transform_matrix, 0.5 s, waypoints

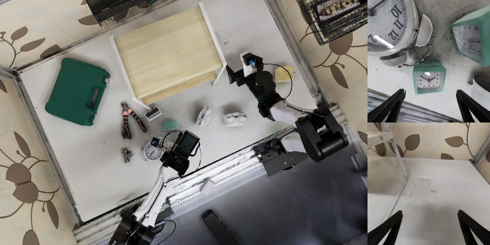R 380 -289 72, 92 2 -40, 3 -100 2, 94. L 160 62 53, 8 -13 -99, 66 -74 15, 90. Camera 203 41 1104, 5 -3 -100, -43 -90 0
right matrix: 0.397 0.028 0.918 0.380 0.027 -0.999 0.019 -0.289 0.918 0.017 -0.397 0.072; gripper: 0.094
left matrix: 0.751 0.656 0.080 0.160 0.660 -0.739 -0.134 0.062 -0.028 0.153 -0.988 0.053; gripper: 0.090

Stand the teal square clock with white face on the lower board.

left matrix: 0.740 0.672 0.009 0.165 0.672 -0.740 -0.019 0.062 -0.007 0.020 -1.000 0.015; gripper: 0.089
